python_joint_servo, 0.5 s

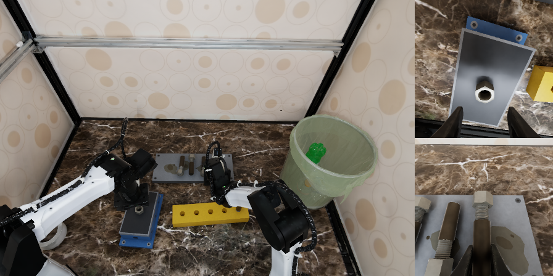R joints 31 110 55 16 24 18, 442 -117 51, 81 2 -58, 2 -100 0, 21. L joints -33 91 74 -70 -3 -44, 247 154 123, 8 1 -100, 18 -98 0, 52. Camera -99 -63 881, 65 -2 -76, 1 -100 3
right.servo_j([0.544, 1.918, 0.953, 0.279, 0.422, 0.316])
right.gripper.move(0.021)
left.servo_j([-0.568, 1.593, 1.288, -1.215, -0.051, -0.763])
left.gripper.move(0.052)

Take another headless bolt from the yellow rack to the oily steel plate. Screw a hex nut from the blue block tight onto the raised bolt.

right.servo_j([0.542, 1.966, 0.922, 0.352, 0.414, 0.317])
right.gripper.move(0.010)
